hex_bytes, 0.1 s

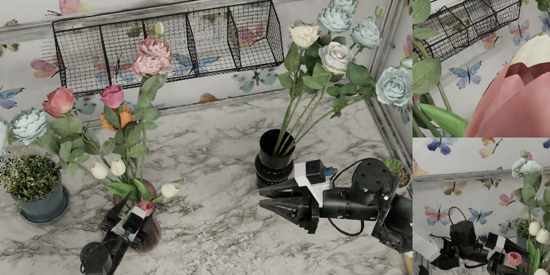R 110 962 554, -100 2 8, 8 -1 100, 20. L -149 1213 682, 44 -11 89, 84 41 -36, 58. Camera 1460, 0 81 58, 100 0 0

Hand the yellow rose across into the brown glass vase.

7D58637F179C7FB814A7B80781B7BB800800800600
